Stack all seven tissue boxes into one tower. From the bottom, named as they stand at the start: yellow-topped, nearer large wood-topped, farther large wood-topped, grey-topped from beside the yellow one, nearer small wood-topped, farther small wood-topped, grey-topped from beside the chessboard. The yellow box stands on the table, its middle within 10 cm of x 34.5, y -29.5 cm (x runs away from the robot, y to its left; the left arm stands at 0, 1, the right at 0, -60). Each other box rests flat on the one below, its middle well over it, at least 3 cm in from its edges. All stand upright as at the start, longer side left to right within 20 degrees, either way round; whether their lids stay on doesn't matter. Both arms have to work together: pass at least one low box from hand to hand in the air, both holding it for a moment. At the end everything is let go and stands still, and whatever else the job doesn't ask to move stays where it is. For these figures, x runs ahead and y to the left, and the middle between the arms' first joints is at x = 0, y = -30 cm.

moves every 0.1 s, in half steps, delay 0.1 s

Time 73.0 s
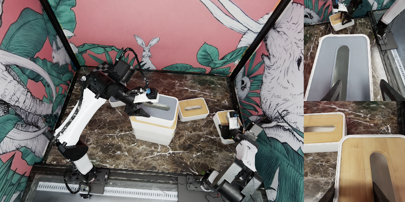C559 R606717344487568572599504514047 L503653332573568488481503402060

R466382512515492493490 L470484524491484483500
R477390517519494490490 L477476517495488485500
R474392515517494491490 L479468518499486482500
R468396512515494493490 L480470522499484482500
R459382512515492493490 L471476532499480482500
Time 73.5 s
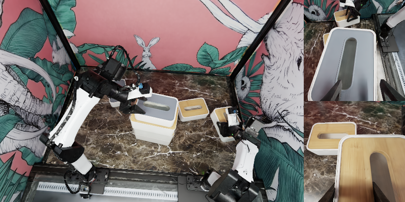C559 R598705343481568571598505520047 L497652336577564494493499400060

R474392513517494491490 L478480526499484484500
R474390511519494490490 L481480528499486486500
R467394508517494493490 L479482530500486488500
R456384506517492493490 L472484538498484490500
R469392508519496492490 L478486526498488490500
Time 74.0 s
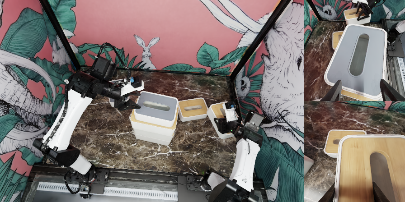C559 R590693344476568570596506527047 L491651343579561504507498400060

R469392506519496492490 L480488526501490492500
R464394505517496495490 L479490528501488492500
R454382504517492495490 L472492536501484492500
R467394506519494494490 L477492529501488492500
R466396504519494494490 L479494528501488494500
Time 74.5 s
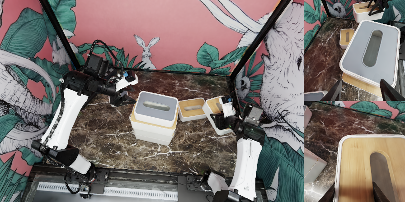C559 R581679344472567569594505534047 L485651349579561512517496402060

R462402501515494495490 L479498532501486494500
R452390503517492495490 L474502537501480494500
R466402504520496496490 L479500532501484496500
R468404504518496497490 L480502534506482497500
R464404503516496497490 L479504540506480497500
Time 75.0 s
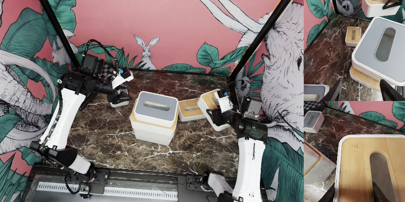C559 R573668343468566567592504539047 L482653353578560518527494404060

R452390503518492499490 L472514546506476497500
R464402503520494498490 L477506541506480497500
R465406498518496499490 L480510544506478499500
R461406499516494499490 L480510546508476499500
R451398499516490499490 L476518549508474499500
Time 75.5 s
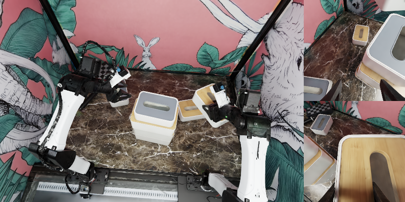C559 R563656343462567564588504547047 L478658359575561527539493408060

R447392498518488501490 L476524555508470501500
R444396492518486501490 L476524559508468501500
R452410491517488503490 L480518557510470500500
R451418489517486503490 L479524561510466500510
R447424487514484501490 L476528567510462500510
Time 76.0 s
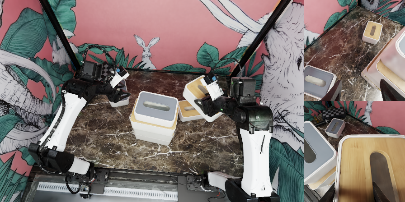C559 R552644342454566559581504558047 L475667366567563538554493416065

R437428487516478501490 L475536572510458500505
R432432486517474503490 L475536576510456500500
R432446484515472503490 L477536575510456500500
R430452482515470503490 L478532577512456500500
R425460481517468505490 L482536577513456502500
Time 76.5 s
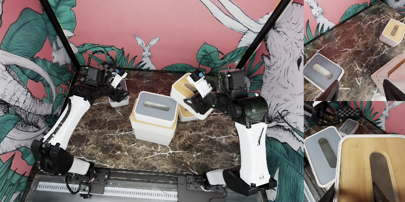C559 R537639339445568548569504572047 L470678376554566553574494433070

R423462480517466505490 L484542576511456502500
R421464482520466507490 L482550579509456502500
R420464484520464509490 L480556579506456501500
R420468484520464511490 L480558577506456501500
R418464485521462512490 L481556575506456501500
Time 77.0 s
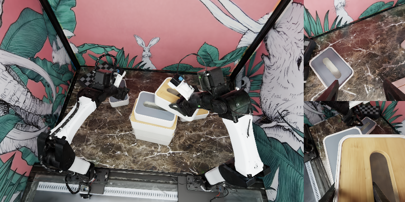C559 R522642335438571532551505586047 L466690386537567564588497453070

R416464485521462514490 L483554574506456501500
R414462487521462516490 L481554575506456501500
R423460490521464516490 L481558573504456501500
R429462489519468517490 L478560571504454501500
R452462493517478515490 L478558569504454501500
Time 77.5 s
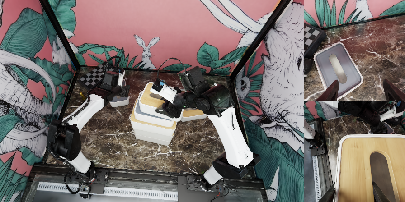C559 R508645332432571519531504595047 L464703396518569570597498476070

R472460493515486516490 L480552569506454501500
R485458495513492516490 L481544573508454501500
R487458496513494516490 L483534574510456500500
R489458496513494516490 L485516560510466500500
R489458496513494516490 L485514552510470500500
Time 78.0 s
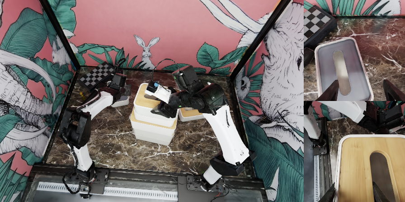C559 R506645332431570516527504596047 L461716405500572570600500501070

R489460498515496514490 L486512547510474500500
R492462499514498512490 L490518547508476501500
R496468501512498510490 L491522542506478501500
R500476498509500506490 L494512532506484501500
R504486497 L495508529506486501500
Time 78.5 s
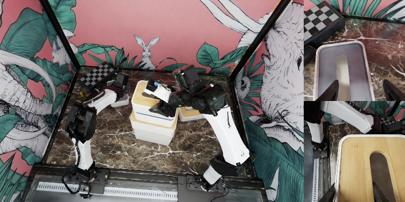C559 R504641332427565518524501597047 L459720410491571570599500513070

R506492497 L495506527506486501500
R506496499 L497510529505488503500
L495516527503488504500
R501508504 L495518525503488504500
R501508504 L494518521501488504500
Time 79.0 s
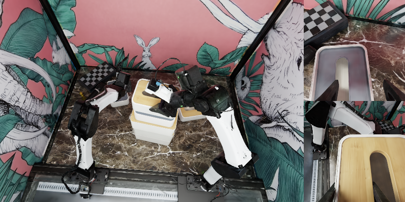C559 R504639331425564519525499597047 L458722413487570570598499519070

R501508504 L495512517501490504500
R501508504 L497508515501494504500
R501508504 L496506511501496504500
R501508504 L496508511
R500506502 L496508511
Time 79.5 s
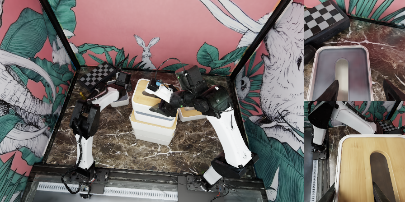C559 R504639331426564520525499597047 L458722413485570570598499522070

R500506502 L496508511
R500506502 L498506509
R500504500 L497504505
R500502500
hold
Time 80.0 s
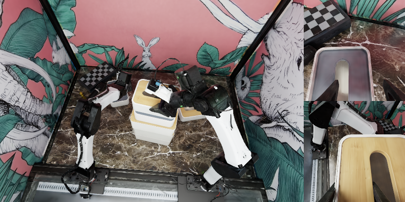C559 R504640331426565520525499597047 L457723415483570569597500523070

hold
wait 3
R502512498
R506524497500502500490
R508534497
R506526499507502503490
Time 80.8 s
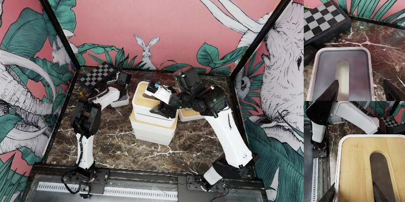C559 R505646331428568517525502597047 L457723415483570570597500523070

R501510504511502506490
R499514506507502503490
R497510507
R499510506
R501508504
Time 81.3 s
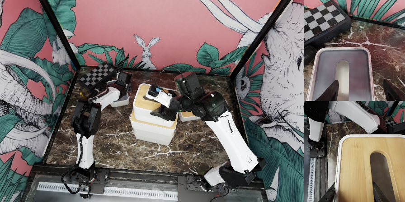C559 R505647331427565520526499597047 L457723415483570570597500523070

R500508502
R500508502
R500508502
R500508500500502498515
R500508500500502498515
R500508500500500498514
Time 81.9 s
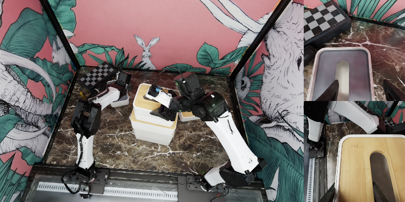C559 R505647332427565521526498597060 L457723415483570570597500523070

R502504498
R503502495
R503500495
R509490494
R517480493
R528464489
R534454488
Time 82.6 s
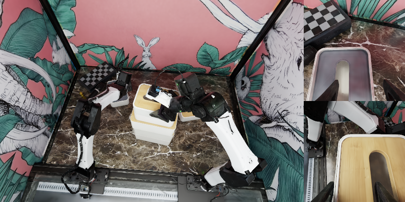C559 R506644331426564523526496596060 L457723415483570570597500523070

R539458489494500499500
R540468487489498498500
R551484489487500504500
R561490491488502512500
R570498493489502518500
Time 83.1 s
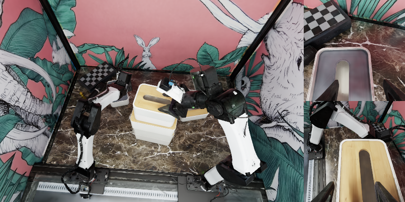C559 R516635332425561527531496595060 L457723415483570570597500523070

R569488489496500523500
R566484492501496526500
R558486497503494526500
R556500506502492524500
R553512511500490522500
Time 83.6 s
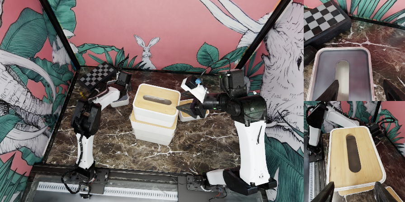C559 R533635334421552533539501592060 L457723415483570570597500523070

R547526510500488520500
R540534509499488518500
R534542506501486516500
R530544509503488514500
R526548509502488512500
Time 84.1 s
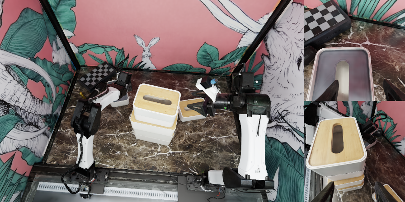C559 R544644339417547532538504592060 L457723415483570570597500523070

R523550512502488510500
R521552516503488508500
R522558522501488506500
R521564527499488506514
R522566531497488505514
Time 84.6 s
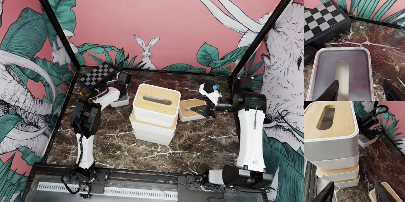C559 R549656343416547529533502594067 L457723415483570570597500523070

R522566529499488504507
R522566529499488504500
R523568526499488504500
R523568526496488503500
R523568526496488503500
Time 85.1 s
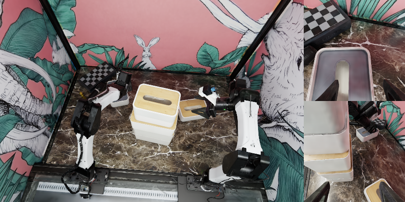C559 R554669349416548523527501596074 L457723415483570570597500523070

R523570524496488501500
R524574522496490499500
R524576522493490497500
R527578524493490497500
R527580524493490497500
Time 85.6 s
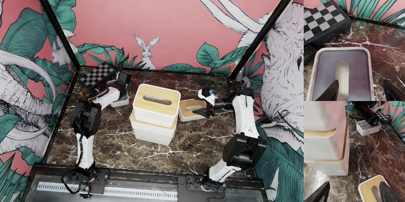C559 R558683355416551518520499598074 L457723415483570570597500523070

R529580523493490497500
R526578522493490497500
R526578520493490497500
R526576522493490497500
R529574523495490495500
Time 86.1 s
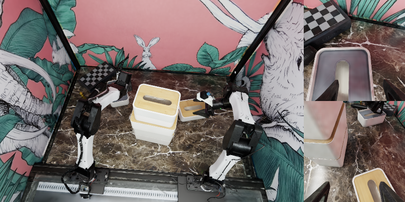C559 R562698360417554512513499599074 L457723415483570570597500523070

R529572525495490495500
R529572523495490495500
R528568521493490497500
R523550512494494499500
R520544509492494499500
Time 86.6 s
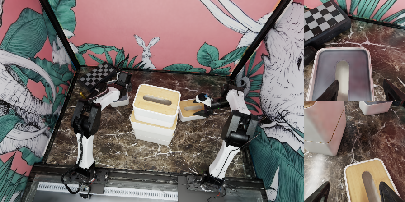C559 R567712366419558507506497600074 L457723415483570570597500523070

R517538505492496499500
R515538505490496502500
R514538501488496502500
R512528498489498504500
R511522496489500504500
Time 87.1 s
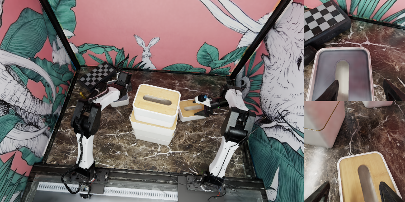C559 R569718369420560505502495600074 L457723415483570570597500523070

R511520494489500504500
R511522496489500504500
R510524498488500502500
R509526496488500502500
R509522494487500504500
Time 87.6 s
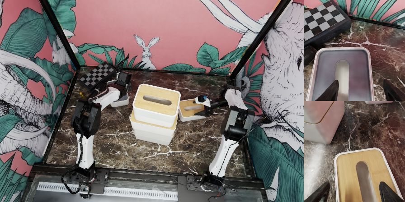C559 R570720370421561505501494600074 L457723415483570570597500523070

R507516493487500504500
R506512491487500506500
R504510487487502506500
R503508485485502507500
R503508485485502507500
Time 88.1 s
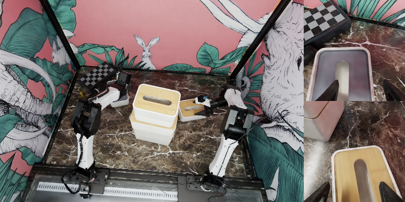C559 R570722371421562504500493600074 L457723415483570570597500523070

R501506486485502507500
R499502486489502504500
R496496491492500503500
R497494494
R497494496
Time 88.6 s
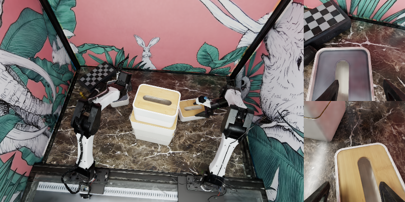C559 R571723370420560501501499600074 L457723415483570570597500523070

hold
hold
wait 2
R496516499
R493534495
R493550495500502502500
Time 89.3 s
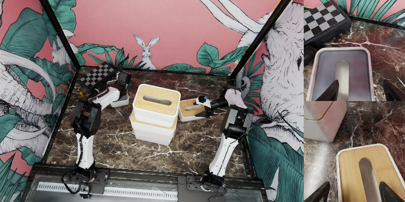C559 R571724369420560500501500600074 L457723415483570570597500523070

R493560497
R496556509
R498550513505502503500
R499534514505502503500
R498520509
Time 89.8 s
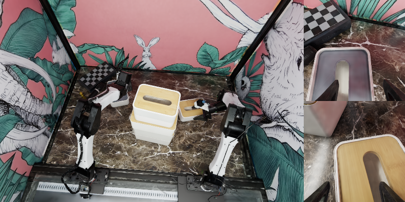C559 R570733368419559500501501600074 L457723415483570570597500523070

R497508507
R497508505
R499508504
R498508502
R498508500502500500460
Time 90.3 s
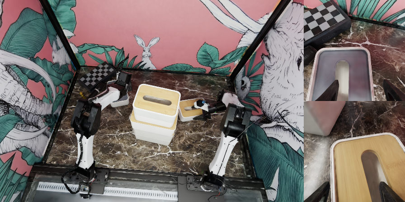C559 R570733369419558502501499600074 L457723415483570570597500523070

R498508500500500500460
R500506500500500498460
R501508496497500496460
R501508496497500496460
R501508496497498496460
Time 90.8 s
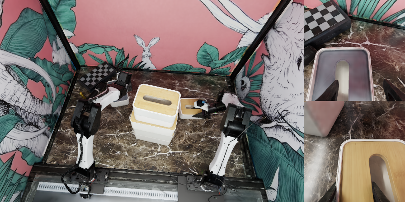C559 R570733370418557503502498600046 L457723415483570570597500523070

R501492496
R501478496
R499444494497502496490
R497410492498506498490
R490368488498512500490
R484328489503518504490
R482348493507514507490
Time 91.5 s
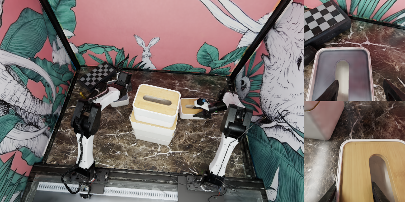C559 R570725369419559504507502600046 L457723415483570570597500523070

R476342490506518511490
R472342489505520515490
R466322490505524517490
R468342492511518516490
R464332492513518518490
